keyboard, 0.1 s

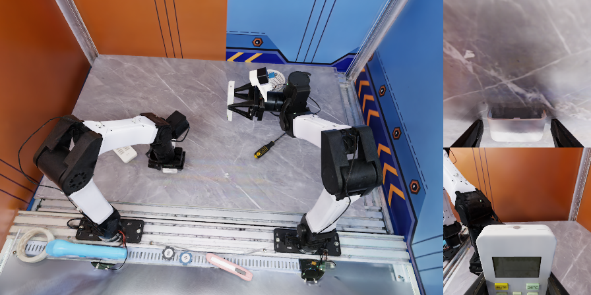R 43 589 507, -100 1 6, 6 2 100, 52. L -170 825 397, 0 100 -1, 100 0 -5, 69. Camera 842, 1 86 50, 100 -1 0

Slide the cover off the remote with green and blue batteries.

R> x41
